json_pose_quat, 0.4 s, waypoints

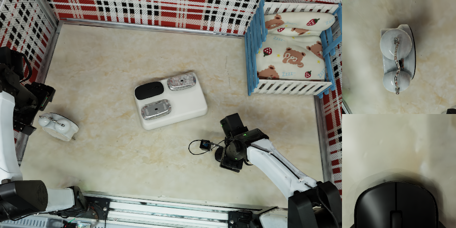R 218 -200 18, 1 0 -100, 98 -18 1, 57. L 252 406 222, 5 9 -99, 96 -26 3, 86. Camera 36 7 919, 34 2 -94, 10 -100 2
{"right": {"position": [0.218, -0.200, 0.018], "rotation": [0.004, 0.767, 0.641, 0.003], "gripper": 0.057}, "left": {"position": [0.252, 0.406, 0.222], "rotation": [0.019, -0.793, -0.606, -0.049], "gripper": 0.086}}

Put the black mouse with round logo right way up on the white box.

{"right": {"position": [0.236, -0.178, 0.068], "rotation": [-0.001, 0.728, 0.686, -0.010], "gripper": 0.016}, "left": {"position": [0.253, 0.406, 0.222], "rotation": [0.022, -0.792, -0.608, -0.047]}}
